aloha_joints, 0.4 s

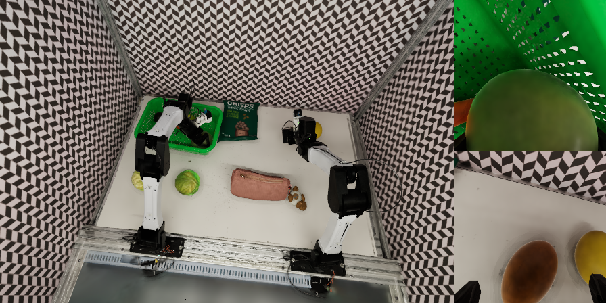R joints 11 112 73 3 8 -8, 535 -223 101, 80 0 -60, 16 -97 21, 90. L joints -4 128 110 -64 23 34, 459 207 66, 7 -40 -91, -64 -72 26, 93. Camera -129 42 978, 51 3 -86, 10 -99 2
[-0.073, 2.242, 1.916, -1.117, 0.406, 0.589, 1.00, 0.197, 1.955, 1.266, 0.061, 0.146, -0.144, 0.96]

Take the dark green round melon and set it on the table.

[-0.073, 2.242, 1.914, -1.116, 0.406, 0.586, 0.57, 0.197, 1.955, 1.266, 0.061, 0.146, -0.144, 0.97]
